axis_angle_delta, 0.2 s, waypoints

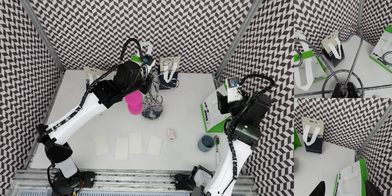R 292 -374 396, 94 4 -35, 14 -95 27, 52. L 364 -60 400, 71 -57 -41, -64 -77 -4, 12. Camera -130 -38 970, 55 -1 -83, 2 -100 3

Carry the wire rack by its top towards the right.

right position: 0.0 0.0 0.0; rotation: -0.11 0.42 -0.90 0.1; gripper: 5.3
left position: 0.9 -5.2 -1.5; rotation: 0.27 0.25 -0.93 5.8; gripper: 0.0
